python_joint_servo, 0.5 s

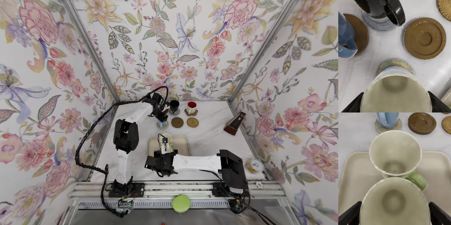R joints 79 114 85 -49 43 71, 195 76 96, 70 0 -71, 4 -100 4, 94. L joints -19 125 109 -53 11 25, 470 113 102, 27 -30 -91, -72 -69 1, 81. Camera -62 60 793, 64 0 -77, 0 -100 0
right.servo_j([1.379, 1.990, 1.489, -0.854, 0.759, 1.237])
right.gripper.move(0.094)
left.servo_j([-0.336, 2.174, 1.898, -0.925, 0.200, 0.437])
left.gripper.move(0.081)

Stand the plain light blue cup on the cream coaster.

right.servo_j([1.381, 1.992, 1.490, -0.855, 0.747, 1.244])
right.gripper.move(0.095)
left.servo_j([-0.336, 2.166, 1.886, -0.925, 0.203, 0.437])
left.gripper.move(0.060)
